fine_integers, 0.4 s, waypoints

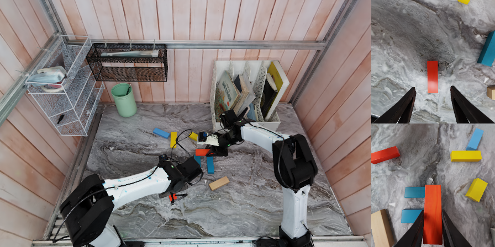R 384 -53 64, 2 60 -80, 100 -2 1, 28. L 222 112 74, 35 13 -93, 35 -94 0, 61. Camera -120 60 886, 63 -1 -77, -2 -100 0
38381,-5320,6395,-18703,-18437,-6386,2837,22173,11237,7373,-29742,-5326,-5787,6128

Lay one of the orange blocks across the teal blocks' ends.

37915,-4713,6842,-18376,-18360,-6371,1767,22173,11237,7373,-29749,-5317,-5803,6262
